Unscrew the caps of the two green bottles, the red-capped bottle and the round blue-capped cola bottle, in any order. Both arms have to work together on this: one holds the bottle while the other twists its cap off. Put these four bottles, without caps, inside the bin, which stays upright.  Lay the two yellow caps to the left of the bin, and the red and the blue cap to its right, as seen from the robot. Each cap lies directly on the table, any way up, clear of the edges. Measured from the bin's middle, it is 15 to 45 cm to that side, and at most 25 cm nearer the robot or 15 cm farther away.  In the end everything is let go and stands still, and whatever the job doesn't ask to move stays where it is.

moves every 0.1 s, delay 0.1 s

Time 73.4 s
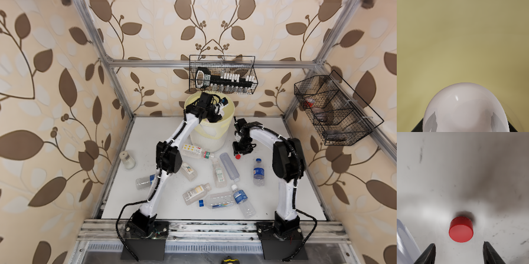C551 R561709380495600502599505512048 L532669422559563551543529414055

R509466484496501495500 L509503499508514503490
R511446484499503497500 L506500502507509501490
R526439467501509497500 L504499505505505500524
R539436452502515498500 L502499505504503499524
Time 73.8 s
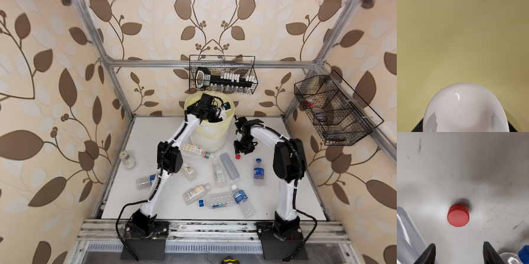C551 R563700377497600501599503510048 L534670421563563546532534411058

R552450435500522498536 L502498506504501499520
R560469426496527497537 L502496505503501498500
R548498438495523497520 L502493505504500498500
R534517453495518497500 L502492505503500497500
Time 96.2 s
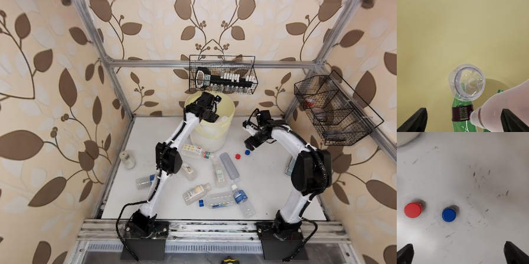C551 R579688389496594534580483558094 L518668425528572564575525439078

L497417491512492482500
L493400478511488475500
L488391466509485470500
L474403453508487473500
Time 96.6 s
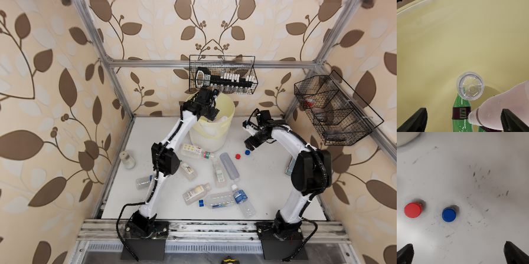C551 R579688389496594534580483558094 L515651421531565570584516448078

L465416446509491477500
L455441439510495484516
L452453440513498487516
L447465441514497488509
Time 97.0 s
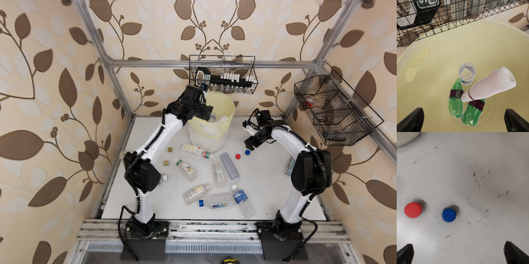C551 R579688389495594534580483558094 L502635400535558574589505454093

L446471441515496487500
L448476440517496487500
L450480439518496487500
L463480454517496489500
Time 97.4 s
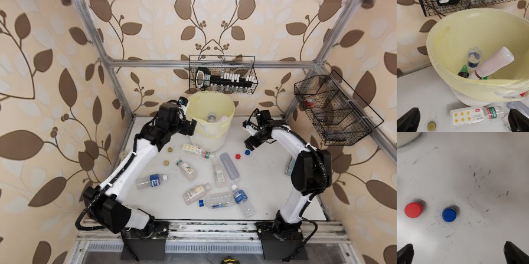C551 R579688389495594534580483558094 L483635378535548581591502459093

L475480469515497491500
L490481489511499494500
L496488499507500496500
L500490502505500497500
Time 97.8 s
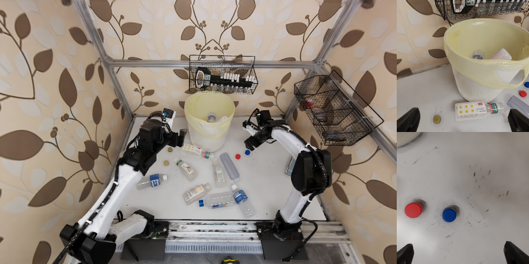C551 R579688389495594534580483558094 L476632370535538586592501462093

L500491502504500497500
L500492501503500497500
L500491501503500497500
L500493500503500498500
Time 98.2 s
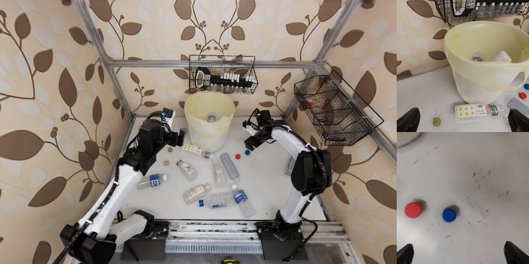C551 R579688389495594534580483558094 L477631371536536586592501461093

L500495500
L500496499
L499497499
L499498499
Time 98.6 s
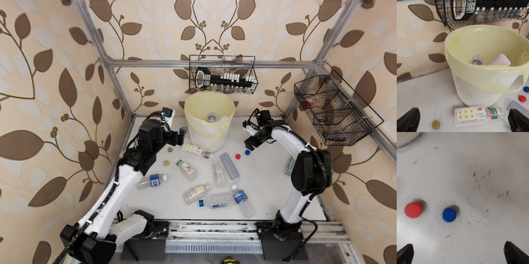C551 R579688389495594534580483558094 L477630371536534587592501461093

hold
hold
hold
hold
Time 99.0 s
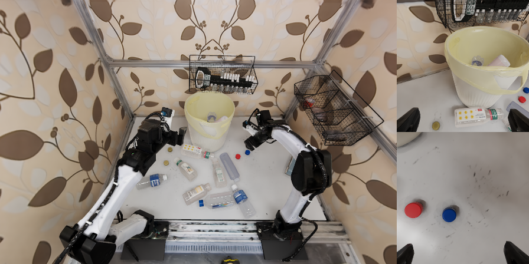C551 R579688389495594534580483558094 L476630371536534587592501461093

hold
hold
hold
hold
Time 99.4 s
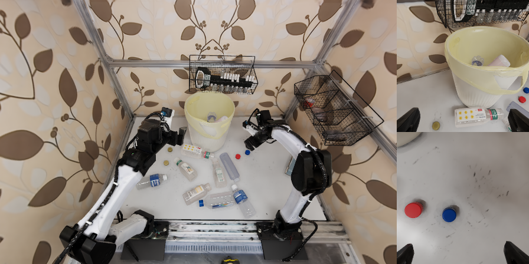C551 R579688389495594534580483558094 L476630371536534587592501461093

hold
hold
hold
hold
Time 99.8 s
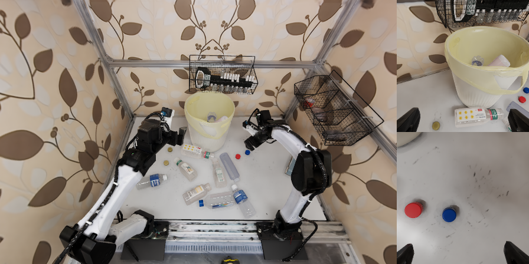C551 R579688389495594534580483558094 L476630371536534587592500461093

hold
hold
hold
hold
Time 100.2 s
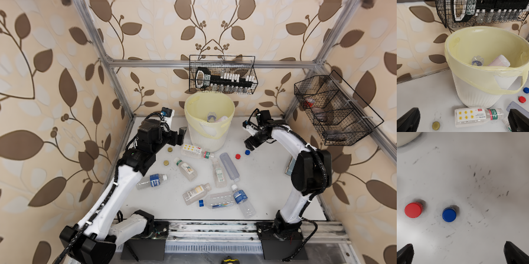C551 R579688389495594534580483558094 L476630371536534587592500461093

done
